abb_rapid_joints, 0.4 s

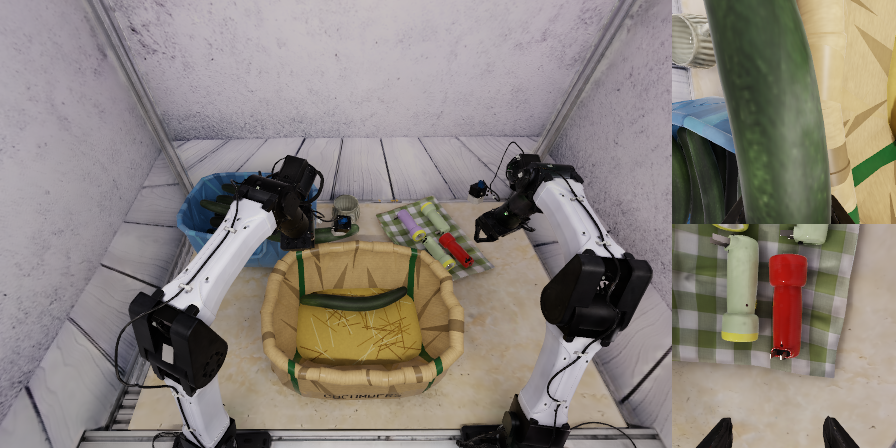R joints -8 117 116 -77 -10 -33, 437 -345 175, 23 11 -97, 42 -91 -1, 48. L joints -25 107 111 -70 -1 67, 393 124 236, 38 -17 -91, -92 0 -39, 35. Camera -70 61 803, 66 -1 -75, -3 -100 -1
T_ROB_R: MoveAbsJ [-8.0,117.2,115.6,-77.5,-9.8,-33.3], vmax, fine, tool0;
T_ROB_R: g_MoveTo 48.2;
T_ROB_L: MoveAbsJ [-25.1,106.5,111.1,-70.3,-1.1,67.2], vmax, fine, tool0;
T_ROB_L: g_MoveTo 34.8;

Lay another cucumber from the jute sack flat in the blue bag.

T_ROB_R: g_MoveTo 47.9;
T_ROB_L: MoveAbsJ [-10.1,112.6,113.4,-53.5,7.1,84.3], vmax, fine, tool0;
T_ROB_L: g_MoveTo 28.1;
